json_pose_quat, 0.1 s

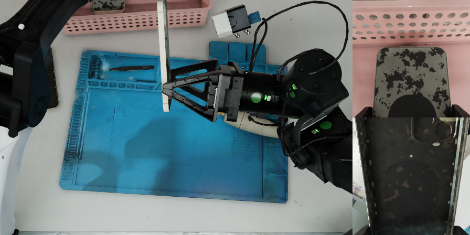R 238 -4 296, 12 99 4, 58 -3 -82, 70. L 615 133 70, 65 1 -76, 4 -100 2, 70. Camera -5 -6 859, 32 0 -95, 0 -100 0
{"right": {"position": [0.238, -0.004, 0.296], "rotation": [0.674, -0.672, -0.170, -0.257], "gripper": 0.070}, "left": {"position": [0.615, 0.133, 0.070], "rotation": [0.001, 0.937, 0.020, 0.347], "gripper": 0.070}}

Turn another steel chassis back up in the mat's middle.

{"right": {"position": [0.235, -0.009, 0.314], "rotation": [0.680, -0.649, -0.178, -0.290], "gripper": 0.030}, "left": {"position": [0.618, 0.142, 0.063], "rotation": [-0.004, 0.938, 0.028, 0.346], "gripper": 0.030}}
